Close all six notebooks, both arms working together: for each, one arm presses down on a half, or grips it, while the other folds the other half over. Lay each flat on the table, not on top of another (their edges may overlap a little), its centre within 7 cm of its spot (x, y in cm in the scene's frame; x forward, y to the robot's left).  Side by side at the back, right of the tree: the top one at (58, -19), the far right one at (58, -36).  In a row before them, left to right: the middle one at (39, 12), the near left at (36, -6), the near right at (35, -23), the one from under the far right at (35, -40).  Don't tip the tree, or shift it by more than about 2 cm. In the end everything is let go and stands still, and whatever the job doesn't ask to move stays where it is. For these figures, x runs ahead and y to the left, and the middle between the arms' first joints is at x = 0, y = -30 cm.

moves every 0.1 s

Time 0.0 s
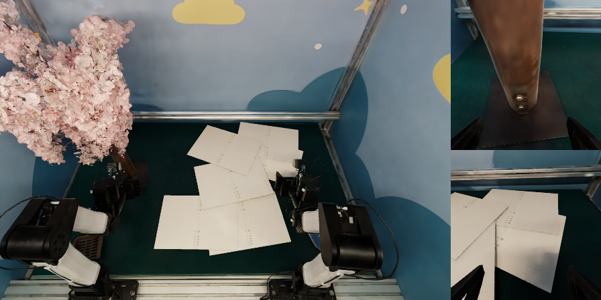C550 R561698385497536593600505502092 L400702383488540591599503512093

R496500503496501501500 L510500491499502500491
R493500506493501502500 L519499483498505500491
R490499510490502502490 L529498476496507501479
R488495513489503503490 L534495475496508501483
R488497512487504503494 L536497476495508501491
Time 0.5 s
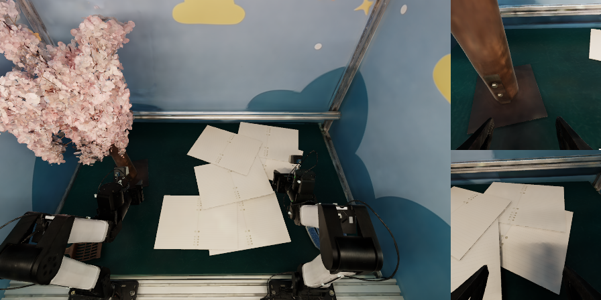C550 R557698388496545589600507501083 L411700377497541591600504501068

R493500506489504502500 L522503481495504501500
R494502504488505502493 L522507484493504501481
R493504504487505503493 L526508487493505501481
R489500509487505503500 L535505487493507502489
R492499508490504503500 L526500492496504501500
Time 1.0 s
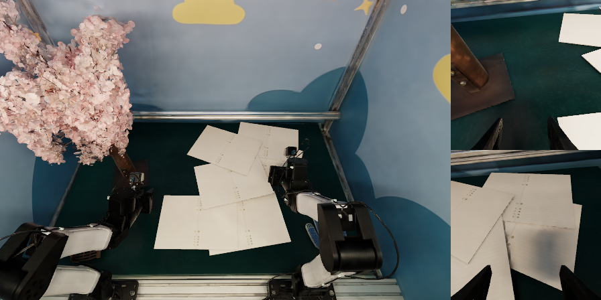C550 R553697392497556583600510497076 L425703370508549587599505487050

R493506505488504502493 L526497502496504501480
R493511504485504502493 L529495510497504500480
R489510507484504503500 L538494514496507500489
R491506506488504502500 L529498510497505500500
R492507504488504502494 L526501513496504501483
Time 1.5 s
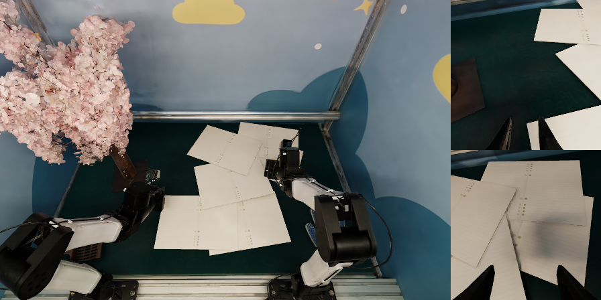C550 R549699395497567574599512493068 L437703372516553583597505478026

R492509503486504502494 L528502518496505501483
R489508507485504502500 L536501525495508501491
R491505505488504502500 L528498519497506500500
R491507502487504502493 L527499520497507500486
R491509501486504502493 L529502522496508500486
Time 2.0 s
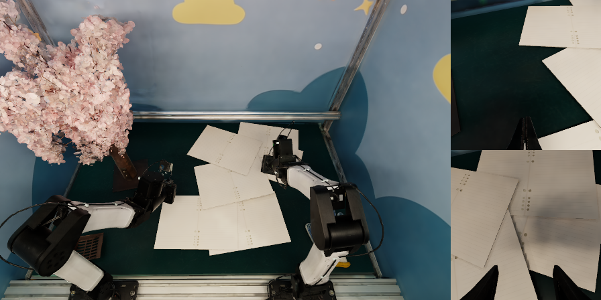C550 R545700398497577564598514488059 L447704380521557579596504472001

R489510505484504502500 L535504529495509501500
R491507503488503501500 L528501522497508501500
R491508501487503501493 L526502522497508501500
R490510500486504502493 L526504524497509502500
R488510505484504502500 L531505532496509502500
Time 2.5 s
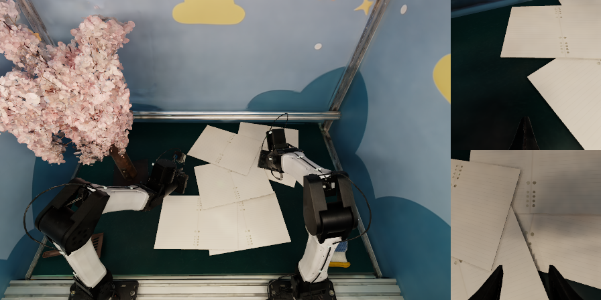C550 R541702402497585553598514483051 L458706391527561575593503464000

R490508502487503502500 L524503524497508501500
R490509499486503502500 L522503524497508501500
R488510498485503502500 L521505526496508502500
R485511502484503503500 L526506535496509502500
R487510499486502503500 L518505526497507502500
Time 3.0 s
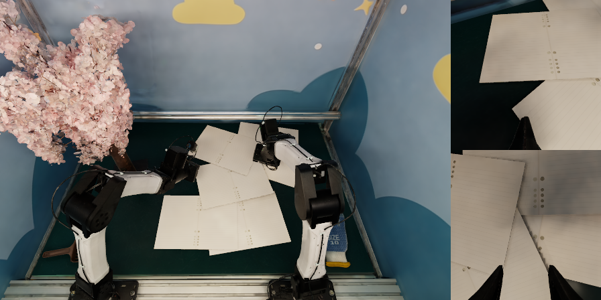C550 R537703406496591542596515478051 L468706403534562570590502456000

R489511496485502503500 L516506525496506502500
R489511496484502503500 L516508527496507502500
R486511500483503503500 L521508537496507502500
R488511496486502502500 L515508527497506502500
R488513493484502502500 L513509525496506502500
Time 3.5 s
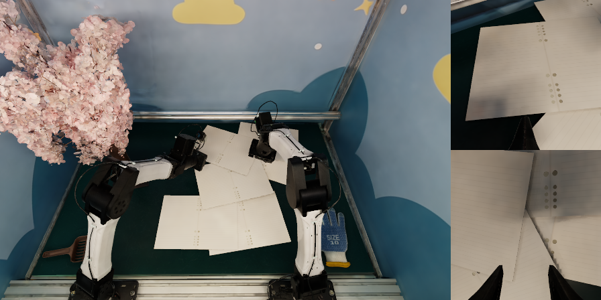C550 R533706409493595530595515474051 L475708415537564567587501450000

R488512492484502502500 L513509523495506502500
R488511497485502502500 L514507528496506502500
R489511493485502502500 L511508524496506502500
R492510489486501501500 L507509515496505502500
R493509489488501501500 L506510512496504502500
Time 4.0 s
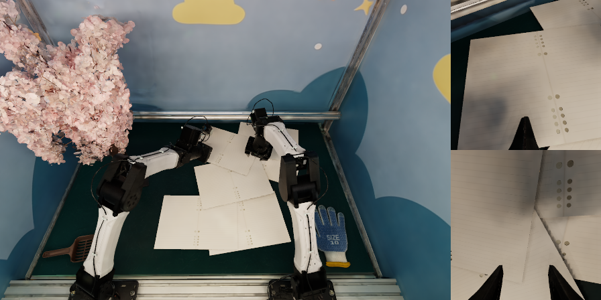C550 R530708412491598519594514470051 L481709425540566563584500446000

R494508489489501500500 L505509510497504502500
R494508490490501500500 L504508511497504501500
R494508491491501500500 L503507509498503501500
R495508490491501500500 L502506509498503501500
R496508491492500500500 L503506509498503501500
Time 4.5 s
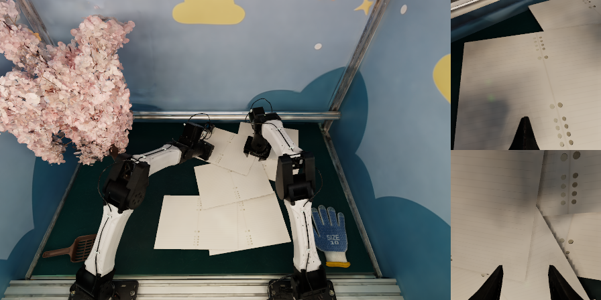C550 R529709412491599514594513468051 L483710429541568561583500444000

R495507492492500500500 L504505510498503501500
R496507492492500500500 L502506508499502501500
R496506492493500500500 L500506505
R497507490494500500500 L499506502
R498506489494500500500 L499505502
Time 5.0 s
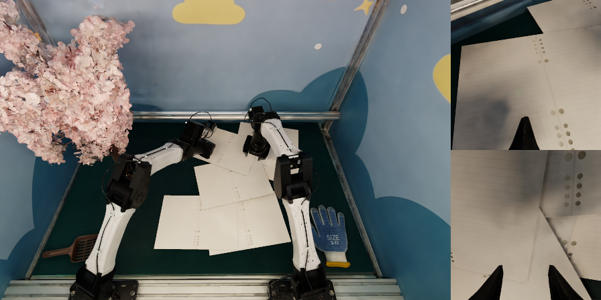C550 R528709413491599512594513468051 L484710430542568560583499444000

R498506490495500500500 L499504503
R498505492496500500500 L499504503
R498505495497500500500 L499504503
R499504497 L499503501
R500503499 L500500501
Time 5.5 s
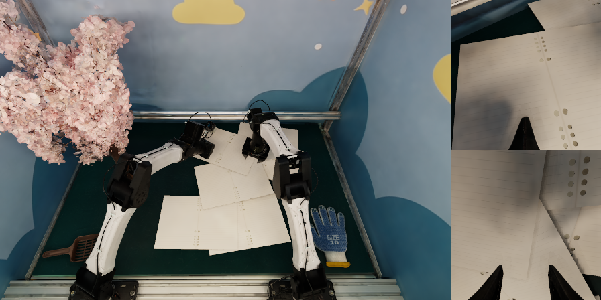C550 R527711410491599507594511467051 L483712431542569560582500443000

hold
R500497502 L501498500
R501497502
R501497502
R500497502
R500497502
R500497502
R500497501
R501497501
R501497501
R501498500
R501498500
R500498500
R500498500
R500498500
R500498500
R500498500
R493502500 L495505498
R485506500 L489509497499499500500
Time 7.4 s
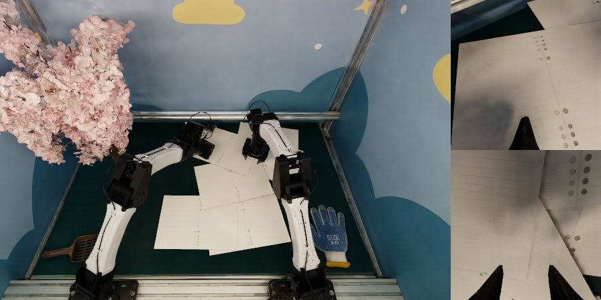C550 R527711410490599507594511467051 L483713430541569559582500443000

R485510501 L490512498
R487513500 L493507502
R493517500 L498500506503500498500
R498521500 L500502505503500498500
R500524497497501499500 L500505503
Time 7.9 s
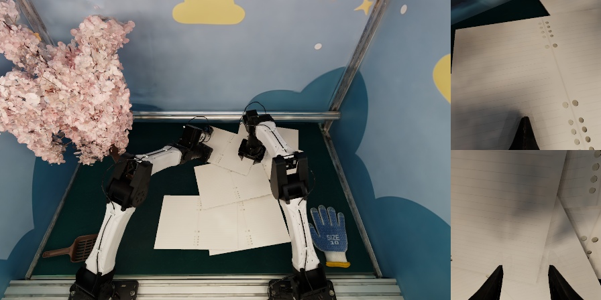C550 R523713411490599509594513468051 L481717430541570559582499443000

R500526496497501499500 L500508502
R500525496496501498500 L499515497498500501500
R500523496496500498500 L499521492495501502500
R496517500498500499500 L498528488493501503500
R491515502498499500500 L498532484491502503500
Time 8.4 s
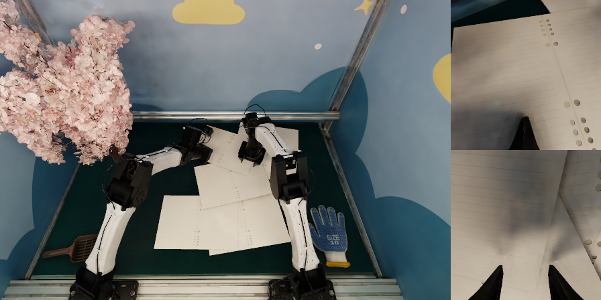C550 R523716410490599508594512467051 L481718429541569559582499443000

R488514504499499501500 L497538480489502504500
R486514504 L496543477487502505500
R488514501 L496545475486502505500
R488513502498499501500 L494545476486502505500
R489513501498499502500 L494545476486502505500
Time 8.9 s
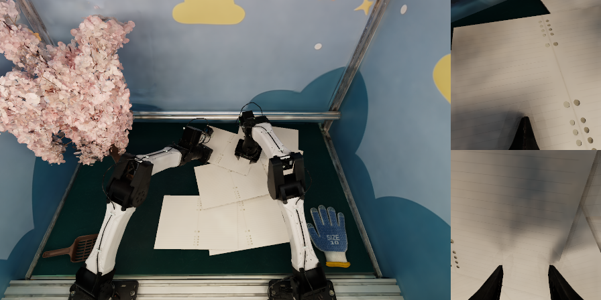C550 R519715413488599511594515468051 L481718429541569559582499443000

R490513500498499502500 L494545476486502505500
R490513501499499502500 L494544476486502505500
R489512501499499502500 L494545476486502505500
R488511503500499502500 L494545476486502505500
R489511503500499502500 L494545476486502505500
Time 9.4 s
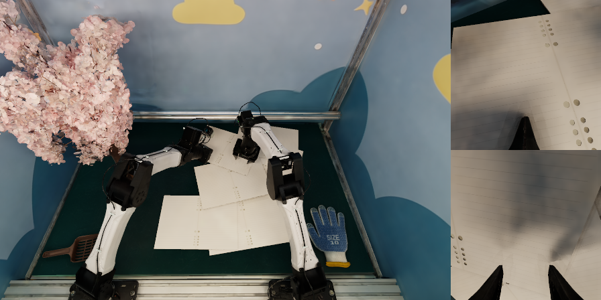C550 R517715413485598512594518469051 L481718429542569559582499443000

R492511503 L494545476486502505500
R494511503 L494545477486502505500
R496511502 L494544477486502505500
R496512502 L494545476486502505500
R496512501 L494544477486502506500
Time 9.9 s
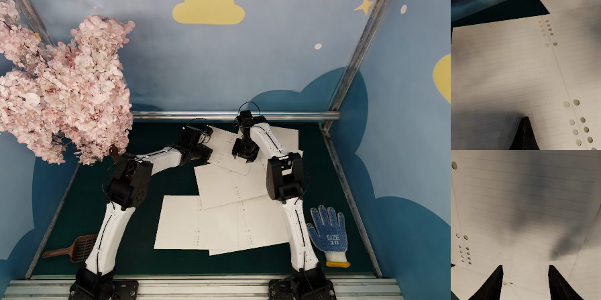C550 R516714414484598513593519470051 L481718429542569559582499443000

R496513501 L494544477486501506500
R497512501 L494544477487501506500
R498509500 L494543477487501506500
R499504500 L494543477487501506500
L494544477486501506500
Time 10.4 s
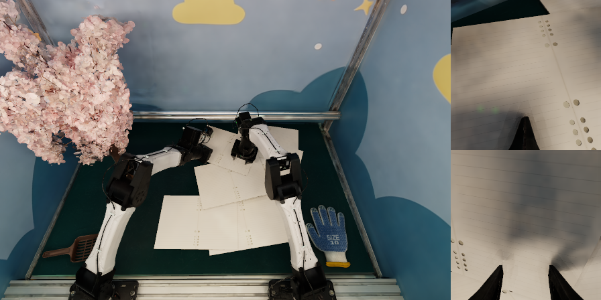C550 R515717414484598512593519470051 L481718430542569559582499443000

R503497498 L494544477486501506500
R505493497 L494544477486501506500
R508490496 L496530483490501504500
R510487495 L497518489493501503500
R509487495 L497518489493501503500
R517483491498501497500 L498510492495501502500
R524480488497502495500 L499503495497501501500
R528477486496502493500 L500498497498500501500
R529476487497502493500 L500494499499500500500
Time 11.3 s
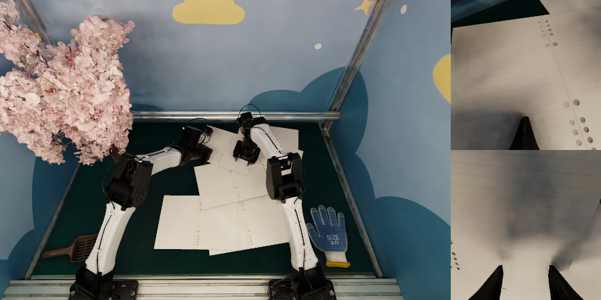C550 R518717412486599508593515468051 L481718430542569559582498443000

R522475491499501494500 L498491501
R515475495501500496500 L497488502
R511476497502499497500 L497486503500500501500
R509476499503499498500 L498483503
R508475501504499499500 L497481504
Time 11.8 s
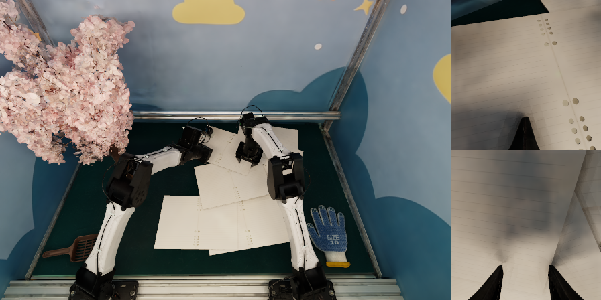C550 R521717410489599505593512466051 L481718429542570558582498443000

R508475501504499499500 L496478506
R507478501504499499500 L496477507
R506486500 L496477508
R504498498 L497477508504500499500
R502508496497500499500 L498477509504500499500
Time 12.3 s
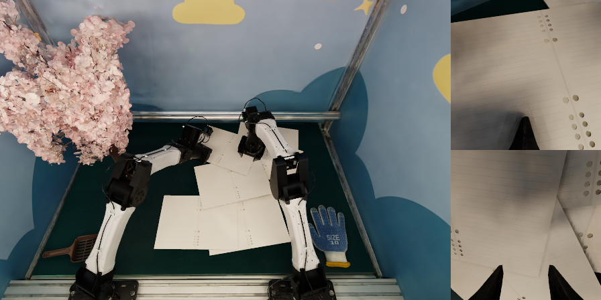C550 R523709411490599510594513468051 L480718429542572556581497442000

R501511496496500499500 L498477509505500499500
R500509498 L499477509505500499500
R499508500 L499478509505499499500
R499508501 L500478508505499499500
R499508502 L502480506504500499500
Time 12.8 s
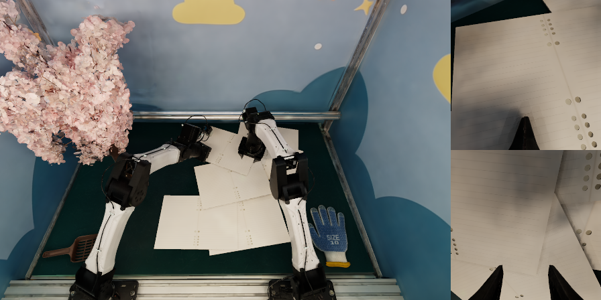C550 R523709410490599508594512468051 L479717430542571556581498442000

R499507501 L501483504504500499500
R499504501 L501486503503500499500
L501489502
R499498501 L500495502
R499498501
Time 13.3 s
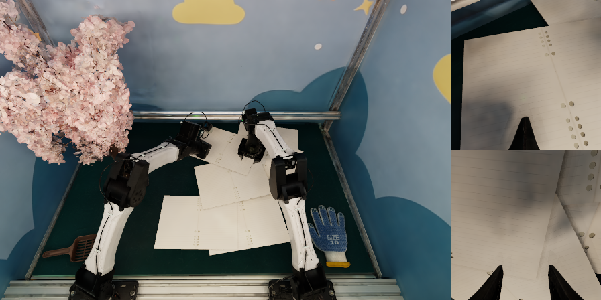C550 R523711410491599507594511467051 L480712431543569558581499442000

R499498501 L500502501
L500502501
L500502501
L500502501
L500502501
L500502501
L500502500
L500502500
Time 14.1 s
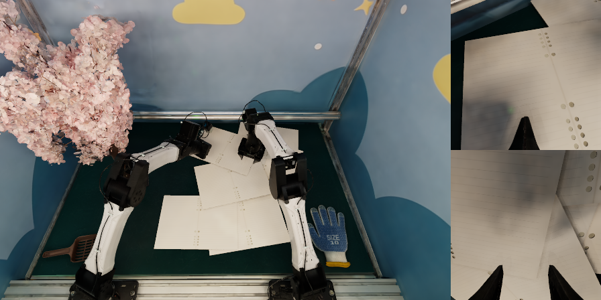C550 R523711411491599508594511467051 L480712431543569559581499442000

L500503500
L500503499
L500503500
L500503500
R500508500 L501512498499498501500
R501516499501501501500 L502522497499497501500
R501520498 L502525496499497501500
R501516499 L501531494498498501500
R499505504503501501500 L500535492496498501500
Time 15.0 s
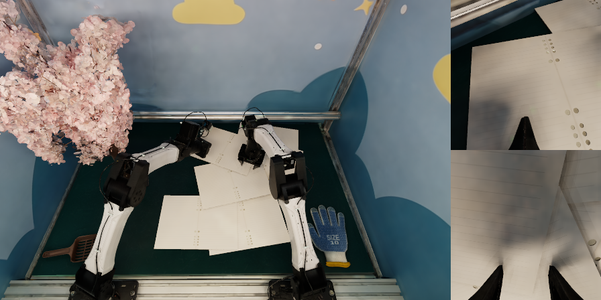C550 R524719408491600504594509467051 L479711433542566562582501443000

R499505504502501501500 L500536491495499501500
R500507501 L500541486492499502500
R500509500 L500546481489500503500
R495507503501500502500 L500550477487500504500
R491505505502500502500 L500553473485501504500
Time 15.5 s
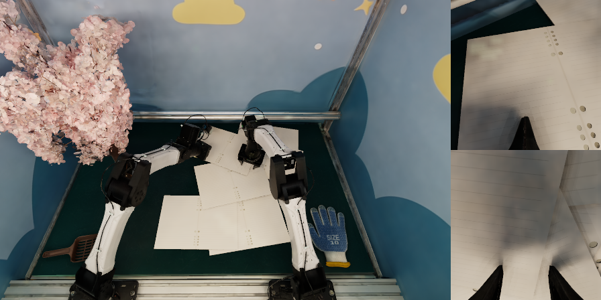C550 R524719409491599505594510467051 L479716432541567561583501444000

R487504507502500503500 L499555470484501505500
R487504509502500503500 L499554469484501505500
R487505507 L499550472485501504500
R486505504501499503500 L499549472485501504500
R486503503501499504500 L499549472485501504500
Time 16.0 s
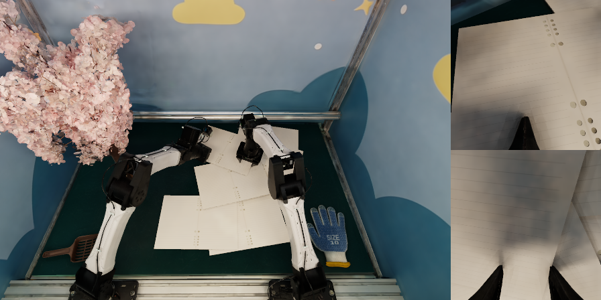C550 R522718412490599508594512467051 L479718431541569559582500443000

R485502503502498504500 L499549472485501504500
R482501505502498505500 L499549472486501504500
R480500506503498506500 L499549472486501504500
R478499508504497507500 L498548473486501505500
R477500508505497507500 L498546473486502505500
R477500508505497507500 L498546473486502505500
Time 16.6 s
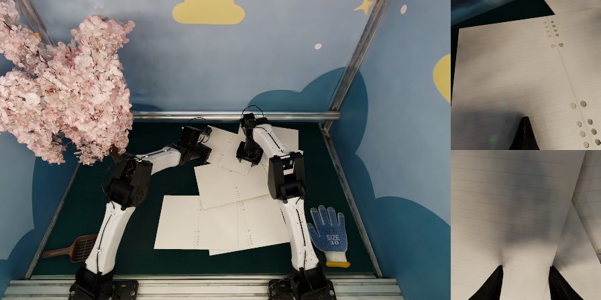C550 R522718412490599508593512467051 L479718431541569560583500444000

R477500508505497507500 L498546473486502505500
R477500508505497507500 L498546473486502505500
R477500508505497507500 L499546473486502505500
R478500508504497507500 L498546474486502505500
R478499508504497507500 L498546473486502505500
R478499508505497507500 L498546473486502505500
R478499508505497507500 L498546473486502505500
R477496510505497507500 L498546473486502505500
R475493512506497507500 L498546473486502505500
R475491512506497507500 L498546473486502505500
R475489512506497507500 L498546473486502505500
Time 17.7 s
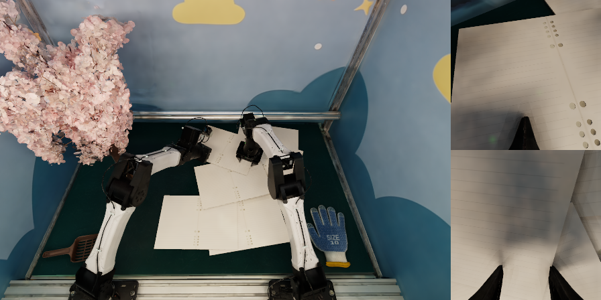C550 R521718412490599508593512466051 L479718431541569560583500444000

R476488511506497507500 L499546473486502505500
R477488510506497507500 L499546473486502505500
R477489510508497506500 L499546473486502505500
R477488510511497505500 L499546473486502505500
R477488510513497504500 L499546473486502505500
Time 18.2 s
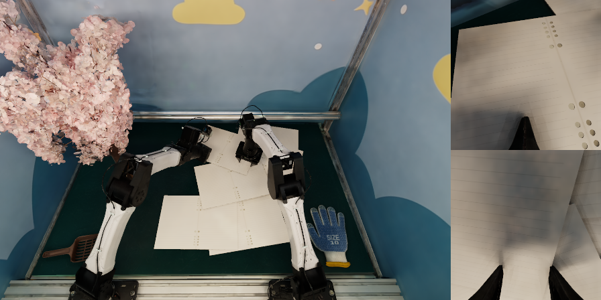C550 R521718412491599510593512466051 L479718431541568561583500444000

R477483510515498504500 L499546472485502505500
R477482511515498504500 L499546472485502505500
R477482511515498504500 L499546472485502505500
R477481511516498504500 L499546472485502505500
R477480511516498504500 L499546472485502505500
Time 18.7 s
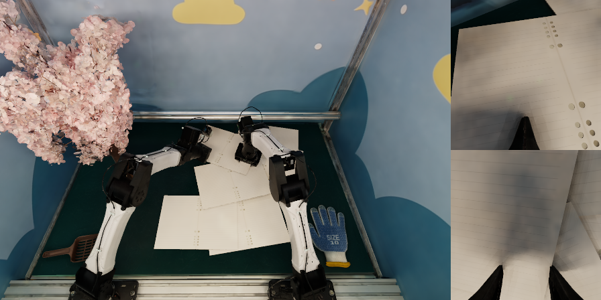C550 R521718412494598520594512467051 L479718431540568561583500444000

R477480511516498504500 L499546472485502505500
R477479511516498504500 L499546472485503505500
R477479511516498504500 L499546472485503505500
R477478511516498504500 L499546472486503505500
R476475513515502508500 L499546472486503505500
